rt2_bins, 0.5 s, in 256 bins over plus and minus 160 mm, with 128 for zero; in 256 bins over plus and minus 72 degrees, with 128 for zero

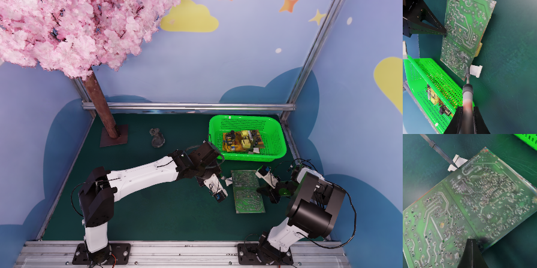R 235 -321 50, 24 64 -73, 80 -56 -22, 0. L 250 -134 149, 21 -56 -80, -32 74 -60, 14. Camera -125 -54 879, 63 -1 -77, 0 -100 1

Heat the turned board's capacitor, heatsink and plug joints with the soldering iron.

0 128 128 128 128 128 128 255 128 128 127 128 128 128 255
